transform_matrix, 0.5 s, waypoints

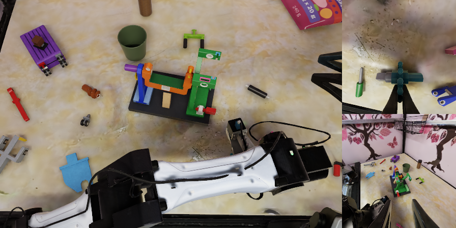R 249 -230 325, 44 85 -30, 89 -46 0, 38. L 149 -144 41, 25 7 -97, 26 -96 0, 8. Camera -2 12 712, 41 1 -91, 1 -100 -1
right matrix: 0.137 0.886 0.442 0.249 0.266 -0.463 0.845 -0.230 0.954 0.002 -0.299 0.325; gripper: 0.038
left matrix: 0.932 0.264 0.250 0.149 0.255 -0.964 0.069 -0.144 0.259 0.000 -0.966 0.041; gripper: 0.008

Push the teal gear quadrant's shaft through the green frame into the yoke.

right matrix: 0.137 0.886 0.443 0.249 0.266 -0.464 0.845 -0.230 0.954 0.002 -0.299 0.325
left matrix: 0.933 0.264 0.243 0.147 0.250 -0.964 0.089 -0.138 0.258 -0.023 -0.966 0.061; gripper: 0.000
